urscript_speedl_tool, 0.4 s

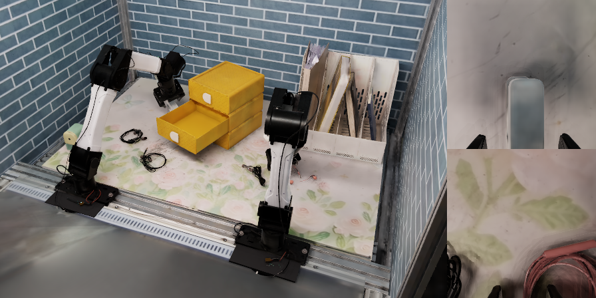R 171 901 1110, -23 87 43, 91 3 42, 35. L -213 871 1482, 0 87 49, 88 -24 41, 55. Camera 919, 0 60 80, 100 0 0

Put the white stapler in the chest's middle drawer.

speedl(in_tool([-0.004, -0.001, 0.004, 0.00, 0.00, -0.01]), a=5) # right
rq_move(156) # right
speedl(in_tool([-0.014, -0.006, 0.028, 0.00, 0.00, 0.00]), a=5) # left
rq_move(95) # left
